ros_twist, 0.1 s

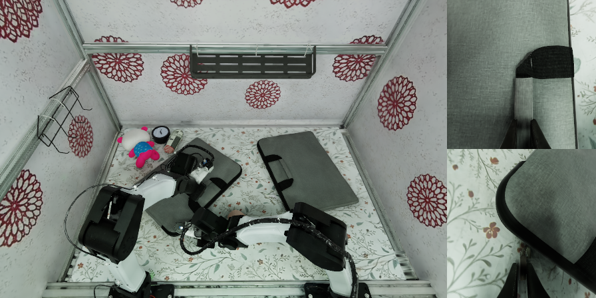R 207 147 20, 33 54 -78, 94 -13 31, 10. L 363 137 56, 39 -35 -85, -67 -74 0, 13. Camera -118 56 873, 64 -1 -77, -1 -100 0

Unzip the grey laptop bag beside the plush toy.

right_twist: {linear: {x: -0.005, y: -0.001, z: 0.000}, angular: {x: 0.00, y: 0.00, z: 0.00}}
right_gripper: {position: 0.000}
left_twist: {linear: {x: 0.000, y: 0.000, z: 0.000}, angular: {x: 0.00, y: 0.00, z: 0.00}}
left_gripper: {position: 0.000}
